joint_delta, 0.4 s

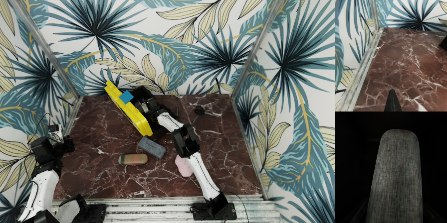R joints 30 153 127 -19 -6 -7, 569 54 20, 54 45 -71, 64 -77 0, 69. L joints 27 56 30 -4 16 8, 312 411 181, 86 14 -48, 17 -99 0, 0. Camera -86 -82 925, 60 -1 -80, -1 -100 0

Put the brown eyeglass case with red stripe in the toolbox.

R498412556367498499499
